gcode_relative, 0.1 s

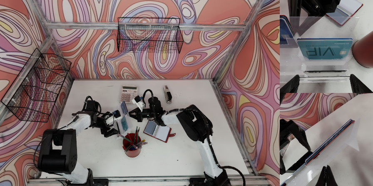R 379 112 76, 9 96 -26, 84 -22 -50, 0. L 299 186 80, 20 -65 -73, -95 -30 1, 85. Camera -115 59 891, 63 -2 -77, -1 -100 1

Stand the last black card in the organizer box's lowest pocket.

T2 G91 G1 X-0.1 Y0.9 Z-2.0 A0.0 B0.0 C0.0 S80.9
